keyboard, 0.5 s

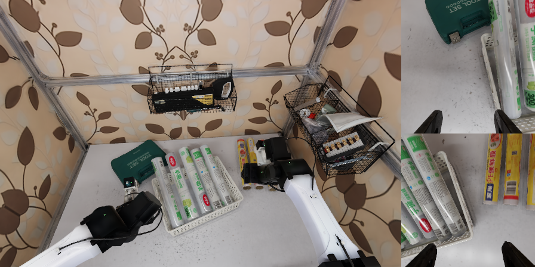R 177 654 415, -24 85 47, 97 25 5, 74. L -225 664 301, -15 75 64, 97 1 22, 58. Camera 869, -2 72 70, 100 2 0

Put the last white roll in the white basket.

esc
